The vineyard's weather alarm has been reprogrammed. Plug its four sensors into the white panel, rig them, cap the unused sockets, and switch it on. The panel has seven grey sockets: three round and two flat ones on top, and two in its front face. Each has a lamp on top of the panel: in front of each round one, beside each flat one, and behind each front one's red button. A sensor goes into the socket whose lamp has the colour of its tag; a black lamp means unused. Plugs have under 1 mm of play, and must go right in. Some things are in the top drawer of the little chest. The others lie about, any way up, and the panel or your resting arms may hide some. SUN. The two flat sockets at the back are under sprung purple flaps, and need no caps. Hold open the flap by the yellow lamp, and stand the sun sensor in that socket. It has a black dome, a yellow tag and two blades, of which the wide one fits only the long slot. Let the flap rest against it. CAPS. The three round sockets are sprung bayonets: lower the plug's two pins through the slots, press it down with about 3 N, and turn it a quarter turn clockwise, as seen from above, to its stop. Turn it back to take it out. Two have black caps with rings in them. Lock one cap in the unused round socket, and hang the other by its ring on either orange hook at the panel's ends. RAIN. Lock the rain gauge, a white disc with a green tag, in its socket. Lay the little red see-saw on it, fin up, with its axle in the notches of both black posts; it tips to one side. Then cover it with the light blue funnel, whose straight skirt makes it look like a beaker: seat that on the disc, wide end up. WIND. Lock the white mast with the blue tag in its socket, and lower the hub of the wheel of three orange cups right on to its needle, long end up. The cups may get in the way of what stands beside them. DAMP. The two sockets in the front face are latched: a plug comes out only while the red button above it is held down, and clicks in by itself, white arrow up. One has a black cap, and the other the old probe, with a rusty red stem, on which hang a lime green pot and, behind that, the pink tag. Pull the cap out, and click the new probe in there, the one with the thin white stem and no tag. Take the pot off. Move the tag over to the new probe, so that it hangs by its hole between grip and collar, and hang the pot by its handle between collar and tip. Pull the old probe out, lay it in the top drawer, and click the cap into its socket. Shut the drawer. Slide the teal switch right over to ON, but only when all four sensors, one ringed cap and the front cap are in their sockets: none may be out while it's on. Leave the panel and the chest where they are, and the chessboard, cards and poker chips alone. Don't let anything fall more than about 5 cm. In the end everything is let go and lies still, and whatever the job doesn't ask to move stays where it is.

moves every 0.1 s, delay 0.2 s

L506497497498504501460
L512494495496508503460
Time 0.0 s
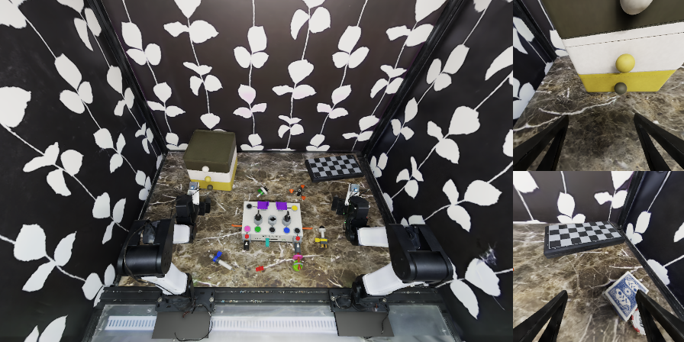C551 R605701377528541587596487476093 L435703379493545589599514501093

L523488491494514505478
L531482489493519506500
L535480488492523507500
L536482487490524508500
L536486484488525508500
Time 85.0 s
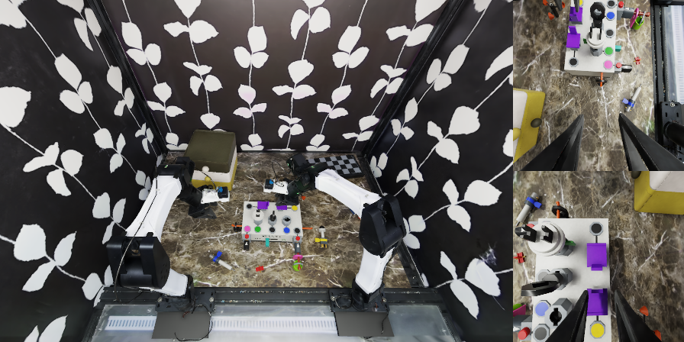C551 R523691365448585506505496600035 L464676345550587502505499400050

R498522495497499497500
R498520496497499497500
R498520496497499497500
R499520496497499497500
R500518496497499497500
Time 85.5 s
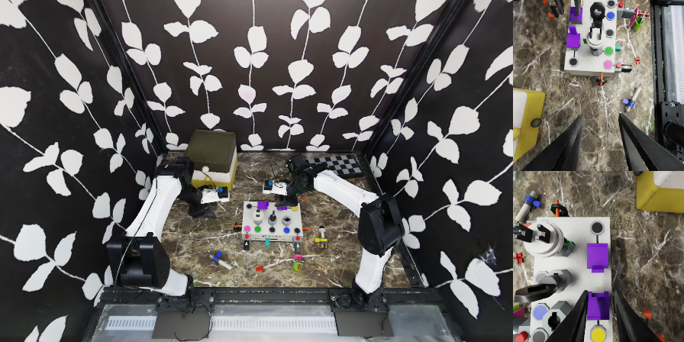C551 R522693364449586505504497600035 L464676345550587502505499400050

R501512498499500498495
R500503500500500499495
R500500500501500500494
R501499501500500500494
R501499501500500500494
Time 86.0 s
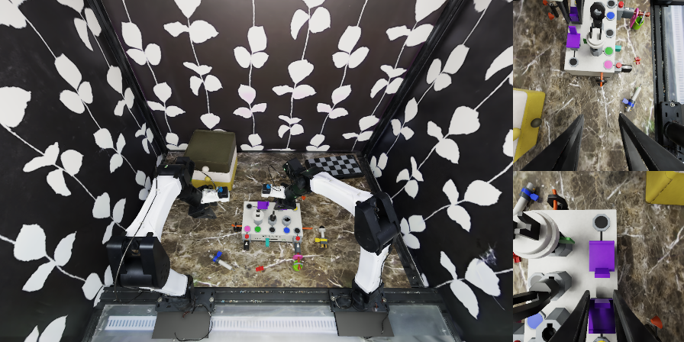C551 R522698363451587502503499600030 L464676345550587502505499400050

R502499502501501500494
R502499503501501500494
R501499502501501500494
R501499500500500500494
R501499498499500500494
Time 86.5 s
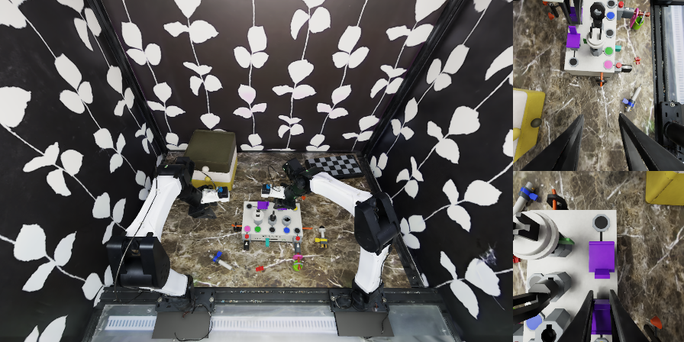C551 R521698363451587503503499600020 L464676345550587502505499400050

R501499498499500500494
R500499497499500500495
R501499498499500500495
R500499498499500500507
R500499498
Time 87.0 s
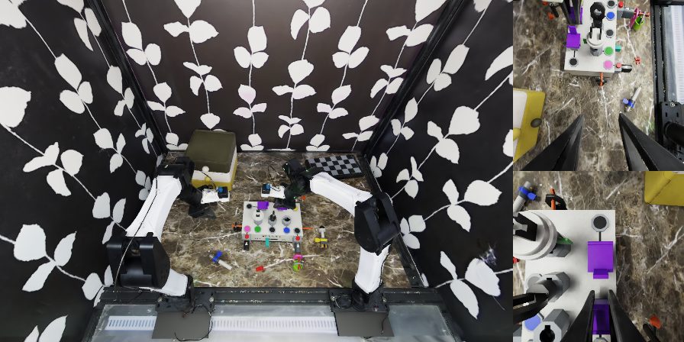C551 R521698364451587503504498600018 L464676345550587502505499400050

hold
hold
R504492499500500507500
R507485500500500514500
R511480499500500520500
R515477499501499521500
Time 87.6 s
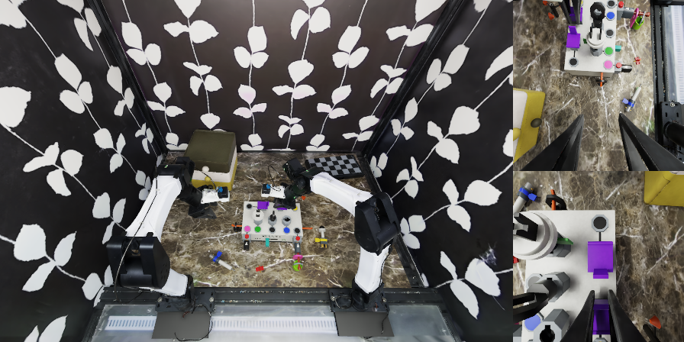C551 R521698364448586503504498600018 L464676345550587502505499400050

R520476498502500521500
R525477498502500521500
R529480498501501519500
R529486498501501515500
R525493498501501512500
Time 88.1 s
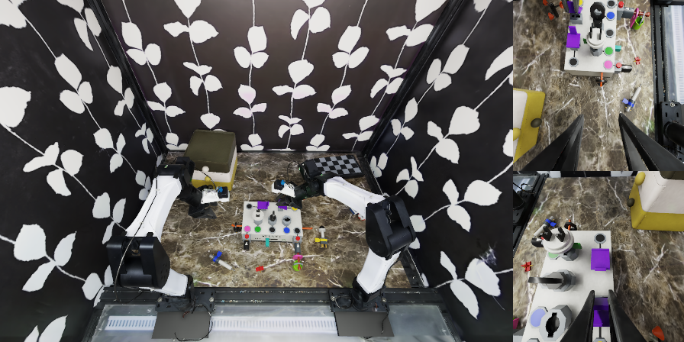C551 R524691364425566503503499600018 L464676345550587502505499400050

R519498499500501506500
R518500499500501504500
R519502499499502504500
R521503498499502506500
R522503499499502506500
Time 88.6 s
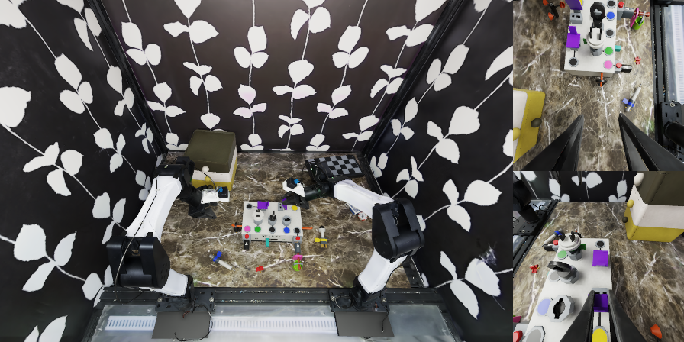C551 R529688363415553503502498600018 L464676345550587502505499400050

R522505499499503505500
R519506499498503501500
R516506499498504499500
R514506499497504497500
R513506499496504497500
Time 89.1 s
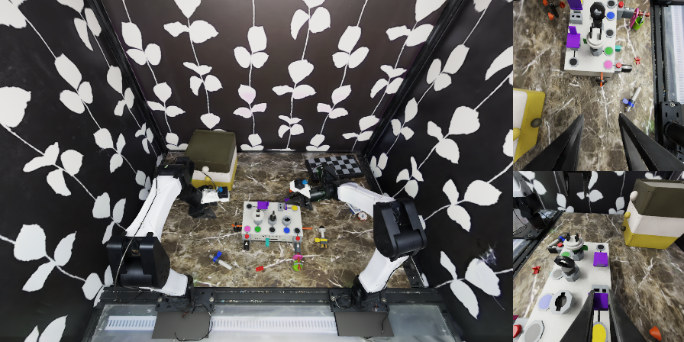C551 R532687363410543502500496600018 L464676345550587502505499400050

R513506499496504496500
R513507499496504496500
R512507499496504496500
R512507499496504496500
R512506499496504496516
R512506499496504496516
R510505499498503497510
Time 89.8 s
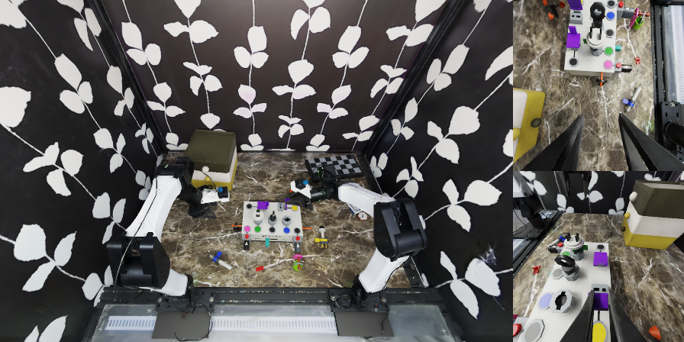C551 R532688363410543502501496600021 L464676345550587502505499400050

R502499500
R498495501503499501500
R497494502504499501500
R508490501503499501500
R518486501
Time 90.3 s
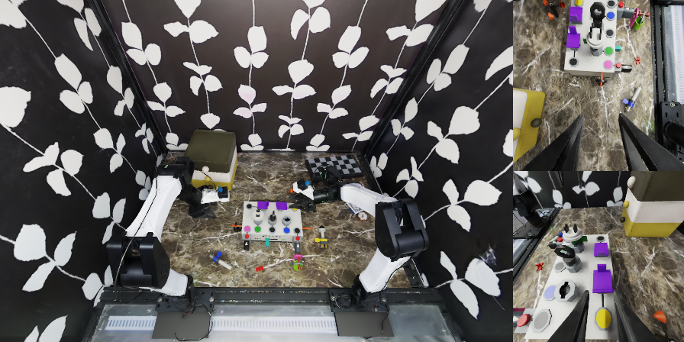C551 R536690362412547503505502600033 L464676345550587502505499400050

R524488497500505499535
R523490494498510498535
R516496486495515496494
R513505484492519494494
R514510488490523493494
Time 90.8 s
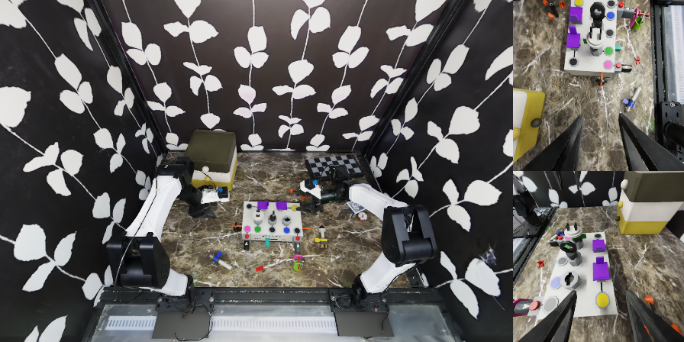C551 R543687361413548509511501599062 L464676345550587502505499400050

R515511493490525492494
R515511496490527492512
R515511496491527492519
R515511494490527492512
R515511494490528492500
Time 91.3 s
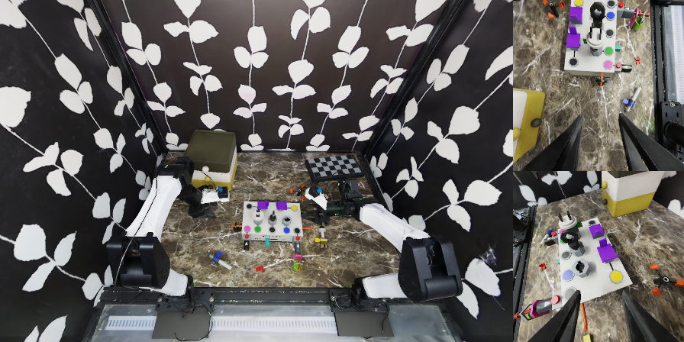C551 R549689352423559526538510592062 L464676345550587502505499400050

R516511494490528492500
R516512493490528492500
R517513492490529492500
R518514490489529491500
R520515489489530491500
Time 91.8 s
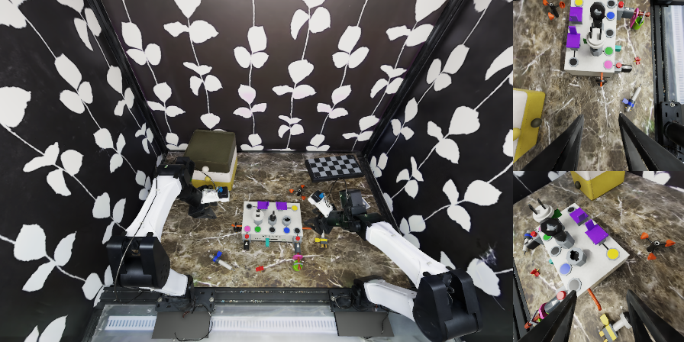C551 R554692347440569540565513575068 L464676345550587502505499400050

R521515489489530491500
R522518488488530491500
R522519487488530491500
R523522487489530491500
R523524486490531490500
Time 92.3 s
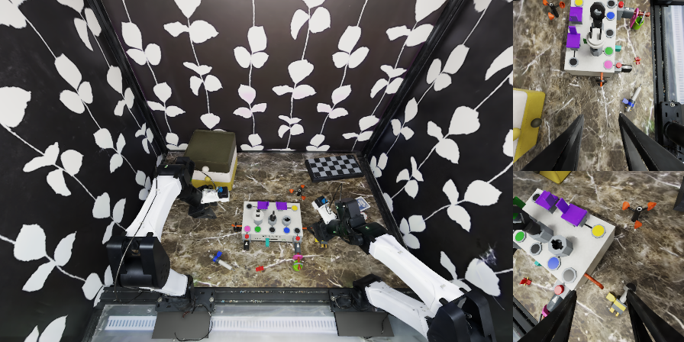C551 R560696340462580546586512549068 L464676345550587502505499400050

R522524487491529490500
R520522489492527491500
R519519493494524493500
R514515496496518494500
R511513497497514495500
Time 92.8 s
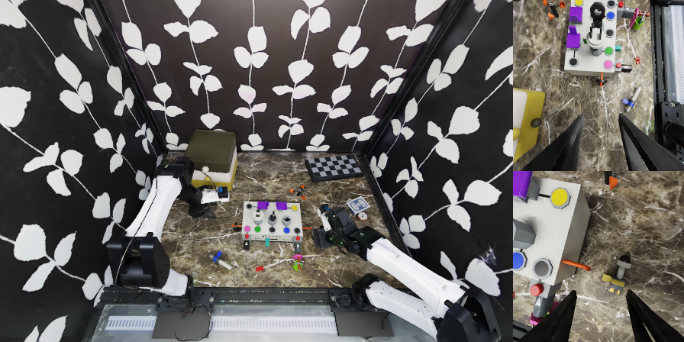C551 R566704333484589543598507521068 L464676345550587502505499400050

R509511498498512495500
R508511498498511496500
R508511497498510495500
R508511497498509495500
R507511497498509495500
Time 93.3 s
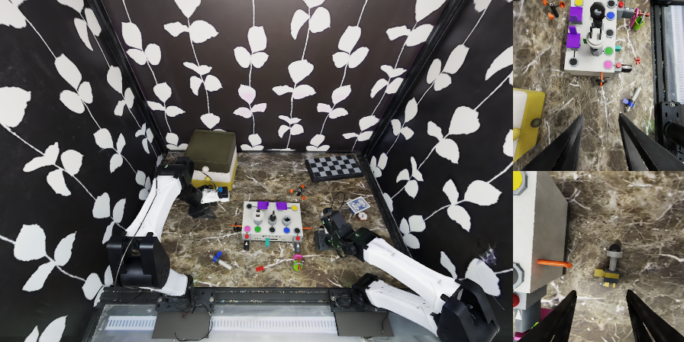C551 R569708331494591541600504505068 L464676345550587502505499400050

R507510498498509496500
R506508499499507496500
R505505501500505497500
R504504501500503497500
R503503502500502497500
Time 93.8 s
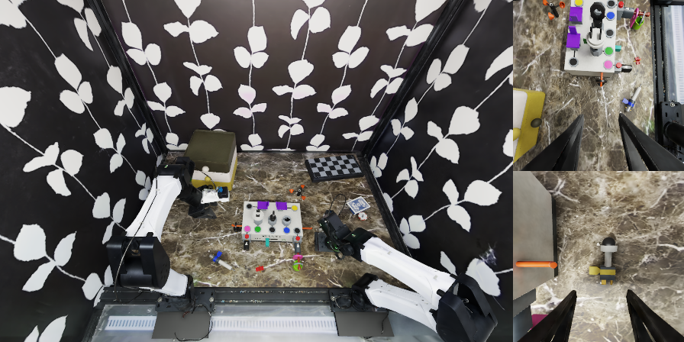C551 R570710329500592539600502497068 L464676345550587502505499400050

R503503502500501497500
R503503502500501497500
R502502502
R501501502
hold
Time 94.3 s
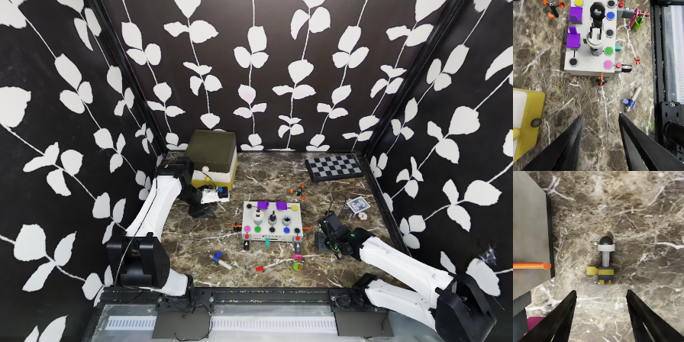C551 R571711329502593538600500496068 L464676345550587502505499400050

R499500502
R498500502
R498500501
hold
hold
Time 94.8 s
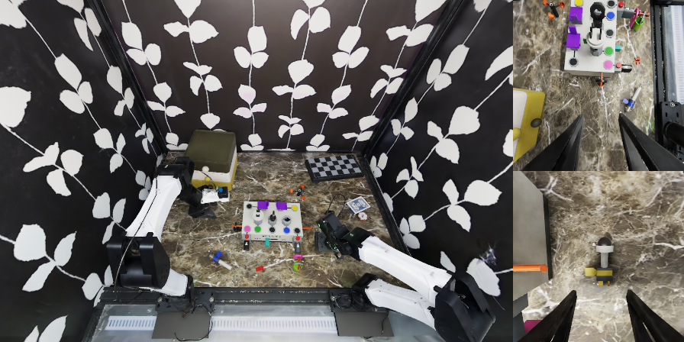C551 R571711330503592538600499495068 L464676345550587502505499400050

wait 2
R499507507502500501500
R497512512503500501500
R497513513503500501500
R497512514503500501500
R498509514504500501500
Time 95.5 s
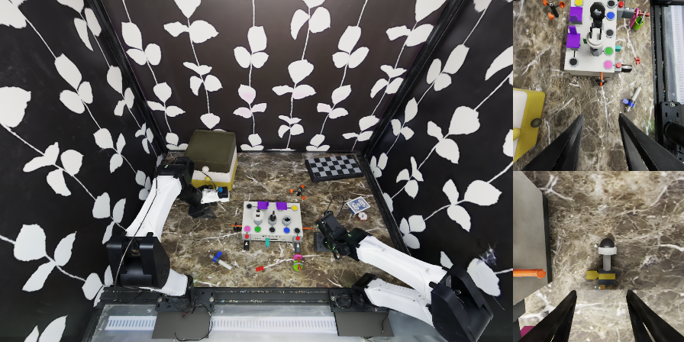C551 R571714331503592539600499495068 L464676345550587502505499400050

R499509513503500501500
R500508510
R501506509
R501506506
R503507503500499499500
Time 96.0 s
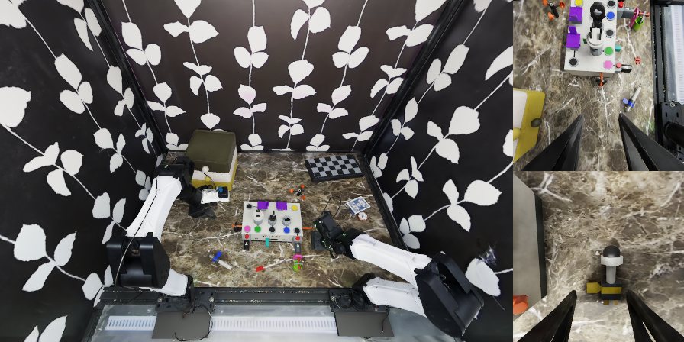C551 R570718334502591541600500494068 L464676345550587502505499400050

R503509501
R504507501499499499500
R503504501
R502501502
R501501502
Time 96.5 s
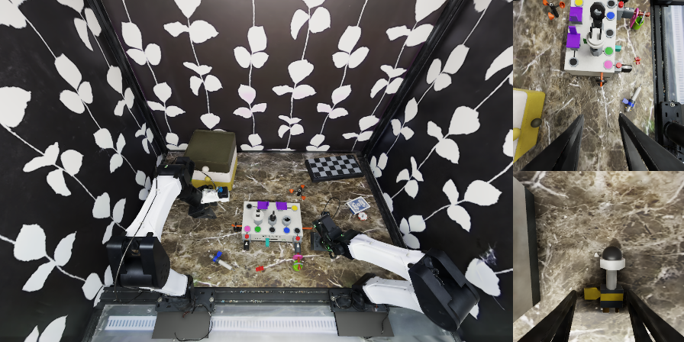C551 R570721334503591540600499494068 L464676345550587502505499400050

R502501501
R502501501
hold
R500501500499499500495
R499501499499500500495
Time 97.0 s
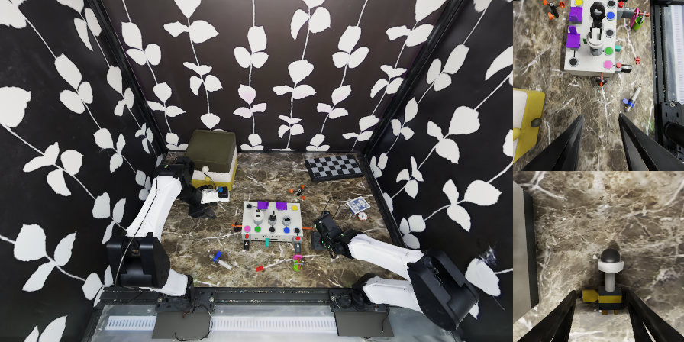C551 R571721335503591541600499494068 L464676345550587502505499400050

R499500499499500500490
R499499500500500500490
R499499500500500501490
R499499500500500501490
R499499500500500500490
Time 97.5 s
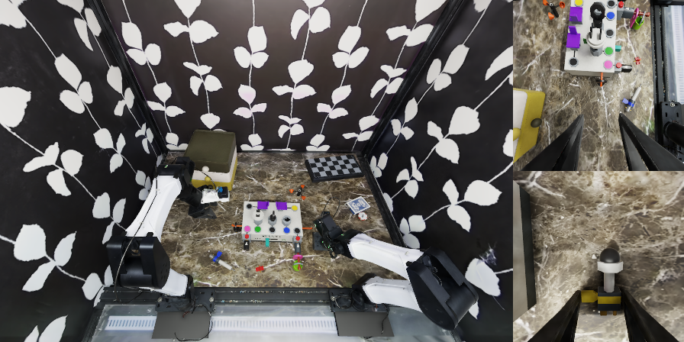C551 R571721335504591540600498495054 L464676345550587502505499400050

R500499500500500500490
R500499500500500500495
R500499500500500500495
R500499500500500500495
R500499500500500500505
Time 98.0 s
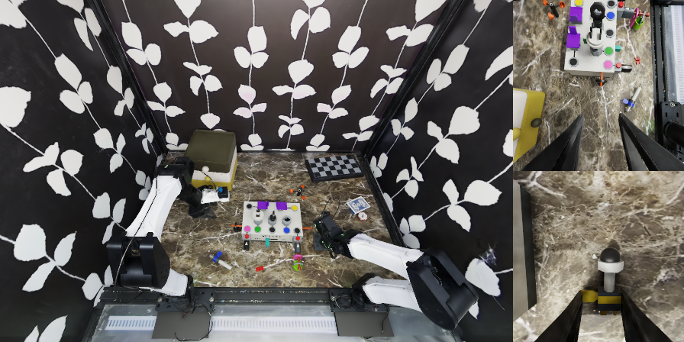C551 R571721335503592540600499495048 L464676345550587502505499400050

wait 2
R500491500 L509493503499499498500
R499483500 L519485505498499495500
R498466495 L534473510496496491500
R497452490 L546464513494494486500
R493449488503498502500 L552460514491492484500
R491454487504496502500 L554459513489491482500
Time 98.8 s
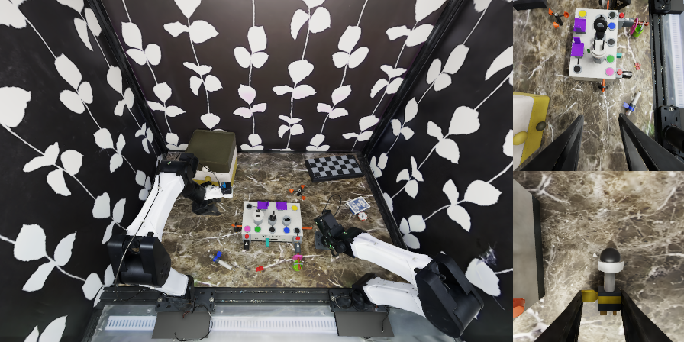C551 R571715334502591540600499495048 L470671347553585502505500400050

R489469492506494502500 L549462511489491483500
R486478499508493502500 L545466509489492484500
R484481507510493504500 L539470509490493486500
R481479513513492505500 L538470510491493487500
R477474517515491507500 L539470511492493487500
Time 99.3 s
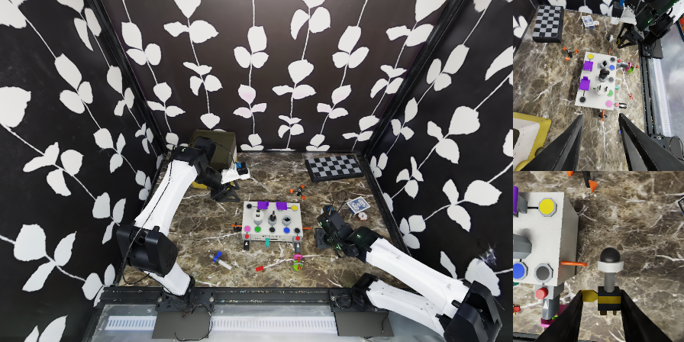C551 R565700331493588547600506504048 L487656352567575500512490401050

R474472518517489508500 L539470512493494487500
R472471519517489509500 L539469514493494487500
R470471519518488510500 L540469515494494486500
R470472518517488510500 L539470515494494487500
R466469519519486511500 L528478511496496490500
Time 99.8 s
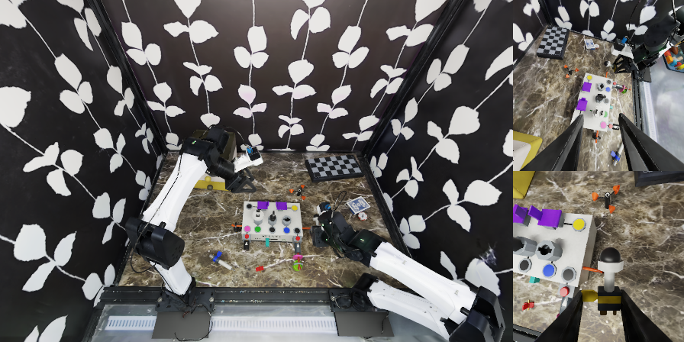C551 R559694335482580557598511516048 L501646355575566499517480403050

R463467519520485512500 L517486510498497493500
R460465520522483513500 L509493507499499495500
R459463520523482513500 L506496506500500496500
R458462520524482514500 L506496506501500497500
R457460520524482514500 L506496506501500497500
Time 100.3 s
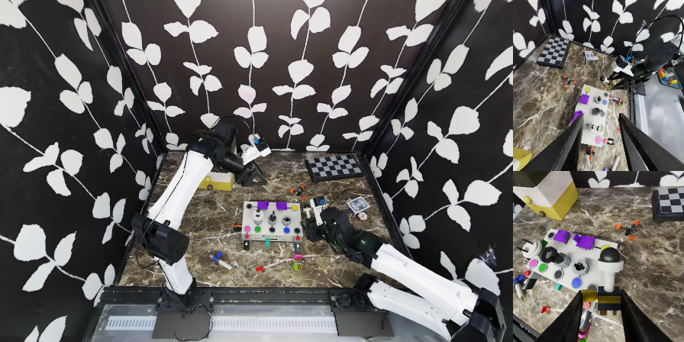C551 R549685340464566566593517534048 L508641357580560500519474405050

R458460519524482514500 L505497506
R458458518525482514500 L504497504
R459456517525481515500 L502497502
R460455518526482515500 L501498500
R471462513521486513500
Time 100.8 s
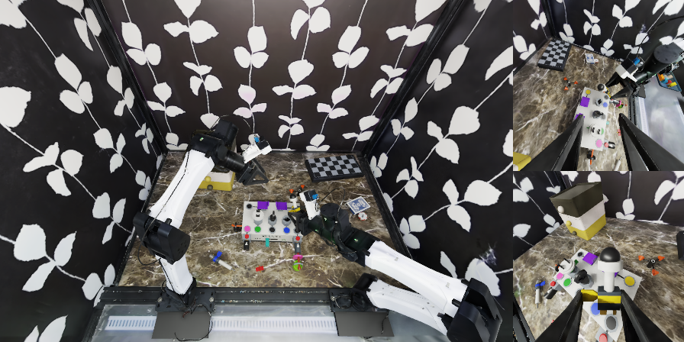C551 R535675346443545569581518556048 L509640358581558500519473406050

R473462510520487512500
R476461509519488512500
R476464509519488512500
R482468507516491510500
R484465506516492510500
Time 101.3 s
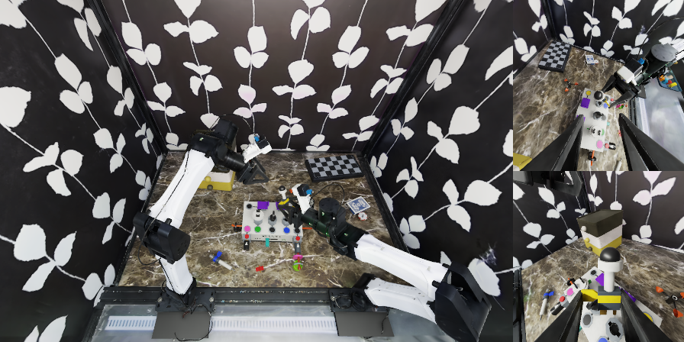C551 R525668351428527564569516571048 L509640359582558500519474405050

R486464506515493510500
R486467507514494509500
R488469507513494508500
R489470506513495508500
R490470505512495508500
